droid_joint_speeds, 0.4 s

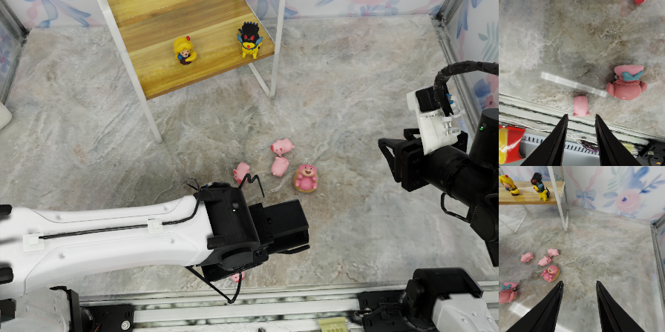R joints -1 37 36 -35 -17 -12, 248 -262 192, 78 27 -56, 33 -94 0, 45. L joints -75 98 69 -61 -8 -93, 99 22 67, 12 3 -99, 30 -96 0, 41. Camera -41 -4 701, 45 -2 -89, -5 -100 0

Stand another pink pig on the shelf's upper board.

[0.00, 0.00, 0.00, 0.01, 0.00, 0.00, 0.51, 0.00, 0.03, -0.07, 0.16, -0.01, -0.20, 0.54]
